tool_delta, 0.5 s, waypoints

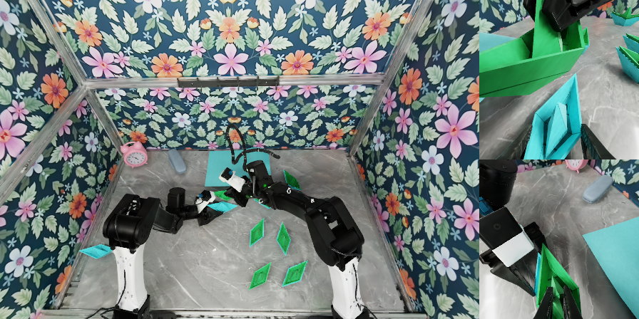R -71 789 505, -78 55 29, 36 2 93, 10. L -114 879 488, 88 34 32, 34 0 -94, 49. Camera 910, -2 76 65, 100 3 0

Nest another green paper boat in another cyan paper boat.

R502483509502501497498 L500500500500500500498
